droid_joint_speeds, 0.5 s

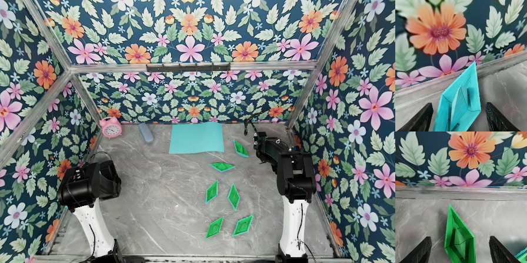R joints 3 129 92 -54 53 91, 420 -421 61, 1 -79 -61, -100 -3 1, 68. L joints 16 122 42 50 -46 -24, 376 538 33, 38 86 -34, 92 -40 1, 66. Camera -85 -24 910, 65 4 -76, 2 -100 -3

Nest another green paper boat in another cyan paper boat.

[0.00, 0.03, 0.01, 0.00, 0.01, 0.01, 0.26, 0.00, 0.00, 0.00, 0.00, 0.00, 0.00, 0.29]
